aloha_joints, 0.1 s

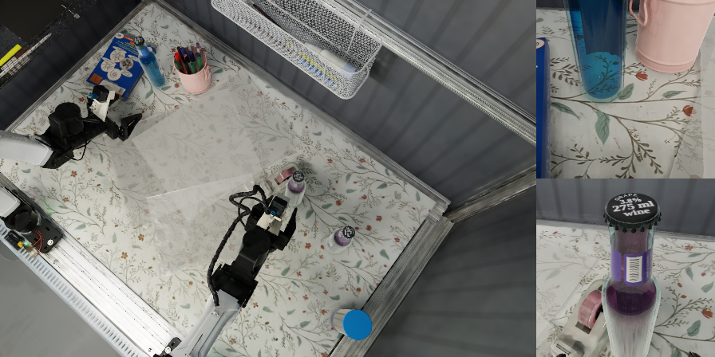R joints 8 85 42 21 0 0, 437 -232 167, 91 16 -38, 17 -99 -2, 59. L joints 2 98 25 51 4 -1, 410 308 68, 92 -4 -38, -3 -100 4, 93. Camera 244 -343 1120, 23 18 -96, 62 -78 0
[0.035, 1.716, 0.435, 0.890, 0.073, -0.015, 1.00, 0.145, 1.484, 0.737, 0.369, -0.005, 0.001, 0.63]

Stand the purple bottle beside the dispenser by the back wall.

[0.035, 1.716, 0.435, 0.890, 0.073, -0.015, 1.00, 0.149, 1.490, 0.757, 0.367, 0.003, -0.009, 0.63]
